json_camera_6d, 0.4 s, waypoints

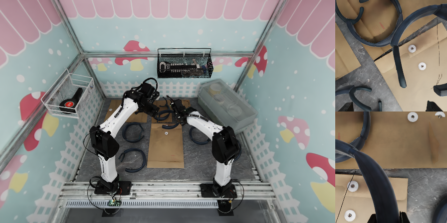R 74 49 959, -5 11 99, 100 -3 5, 19. L -100 2 883, 21 29 93, 86 41 -31, 70. Camera 914, 1 -63 -78
{"right": {"position": [0.074, 0.049, 0.959], "rotation": [-0.041, -0.993, 0.112, 0.998, -0.035, 0.053], "gripper": 0.019}, "left": {"position": [-0.100, 0.002, 0.883], "rotation": [0.471, -0.866, 0.165, 0.858, 0.407, -0.314], "gripper": 0.070}}

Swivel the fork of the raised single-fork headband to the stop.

{"right": {"position": [0.074, 0.049, 0.959], "rotation": [-0.041, -0.993, 0.112, 0.998, -0.035, 0.053], "gripper": 0.000}, "left": {"position": [-0.083, 0.021, 0.954], "rotation": [0.472, -0.865, 0.169, 0.857, 0.406, -0.318], "gripper": 0.070}}
